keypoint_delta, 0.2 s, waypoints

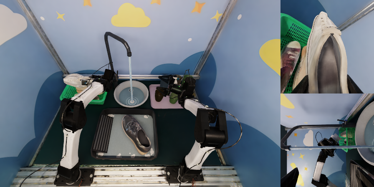R 134 534 529, -89 0 45, -1 100 -2, 96. L -352 596 597, -85 26 46, 14 -73 67, 59. Camera 794, 1 77 64, 100 -2 0

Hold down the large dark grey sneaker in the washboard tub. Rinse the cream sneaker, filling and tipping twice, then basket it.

R500500500500496500500505500 L498513497489528465498464514
